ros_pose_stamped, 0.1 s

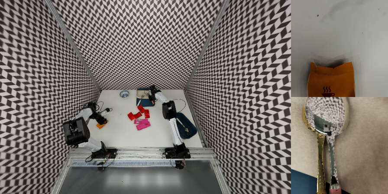R 568 -119 27, 41 13 -90, 30 -95 0, 16. L 281 376 58, 14 -15 -98, -68 -73 1, 77. Camera -112 -53 899, 63 1 -78, 0 -100 -1
right_pose: {position: {x: 0.5681, y: -0.1185, z: 0.0272}, orientation: {x: -0.963, y: -0.150, z: -0.219, w: 0.035}}
right_gripper: {position: 0.0165}
left_pose: {position: {x: 0.2812, y: 0.3759, z: 0.0577}, orientation: {x: 0.926, y: -0.363, z: 0.092, w: 0.043}}
left_gripper: {position: 0.0775}

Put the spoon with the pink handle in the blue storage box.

right_pose: {position: {x: 0.5676, y: -0.1187, z: 0.0269}, orientation: {x: -0.964, y: -0.150, z: -0.218, w: 0.035}}
right_gripper: {position: 0.0175}
left_pose: {position: {x: 0.2811, y: 0.3759, z: 0.0576}, orientation: {x: 0.926, y: -0.363, z: 0.092, w: 0.043}}
left_gripper: {position: 0.0779}
